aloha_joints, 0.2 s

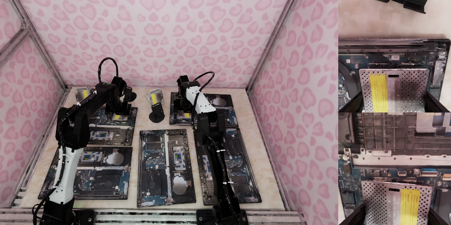R joints 14 148 136 -67 2 17, 530 -181 27, 19 1 -98, -6 -100 -2, 78. L joints -16 140 123 -61 -2 -13, 506 166 38, 20 -1 -98, -5 -100 0, 79. Camera -139 -80 882, 62 -2 -79, -1 -100 2
[-0.286, 2.437, 2.147, -1.065, -0.039, -0.226, 0.87, 0.240, 2.581, 2.369, -1.163, 0.032, 0.292, 0.86]

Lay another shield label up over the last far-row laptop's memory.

[-0.285, 2.442, 2.123, -1.040, -0.038, -0.225, 0.75, 0.230, 2.549, 2.326, -1.131, -0.011, 0.282, 0.74]
